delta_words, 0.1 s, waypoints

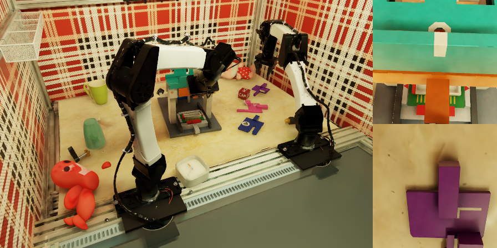R 401 552 1245, -3 100 4, 79 5 -61, 48. L 39 439 835, -19 69 70, 96 0 27, 30. Camera 640, 0 58 82, 100 0 0

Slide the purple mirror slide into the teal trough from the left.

R right 6 down 6 near 6 tipnear 2 tipright 1 open 1 L right 0 tipaway 0 close 1
